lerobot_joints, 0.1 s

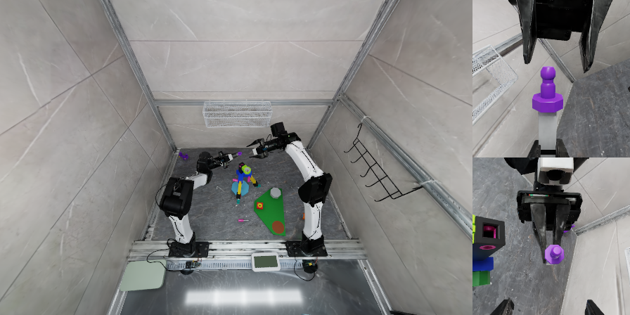R joints 18 122 128 -61 -57 -99, 427 -21 313, 4 90 -44, 67 30 68, 60. L joints -13 106 59 53 54 34, 437 65 270, 39 -92 7, -70 -35 -62, 12. Camera -122 65 910, 65 -1 -76, -1 -100 0
{"right_j1.pos": 17.9, "right_j2.pos": 122.0, "right_j3.pos": 128.4, "right_j4.pos": -61.3, "right_j5.pos": -57.5, "right_j6.pos": -99.4, "right_grip.pos": 63, "left_j1.pos": -13.0, "left_j2.pos": 106.2, "left_j3.pos": 59.5, "left_j4.pos": 52.9, "left_j5.pos": 54.1, "left_j6.pos": 34.0, "left_grip.pos": 12}

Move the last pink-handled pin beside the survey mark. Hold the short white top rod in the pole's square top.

{"right_j1.pos": 17.9, "right_j2.pos": 122.0, "right_j3.pos": 128.4, "right_j4.pos": -61.3, "right_j5.pos": -57.5, "right_j6.pos": -99.4, "right_grip.pos": 64, "left_j1.pos": -13.6, "left_j2.pos": 109.2, "left_j3.pos": 61.9, "left_j4.pos": 53.4, "left_j5.pos": 55.2, "left_j6.pos": 36.4, "left_grip.pos": 0}
